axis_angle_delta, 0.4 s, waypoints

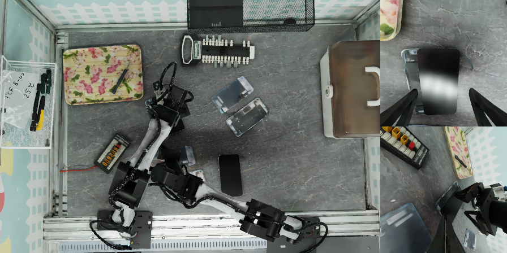R 272 178 79, 68 39 -62, 72 -20 67, 0. L 405 158 40, 20 4 -98, 40 -92 4, 92. Camera 218 79 1457, 9 0 -100, 3 -100 0

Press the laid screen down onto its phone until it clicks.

right rotation: -0.09 0.03 -1.00 0.1
left position: -0.3 0.2 -1.5; rotation: 0.43 0.90 -0.06 2.3; gripper: 9.3
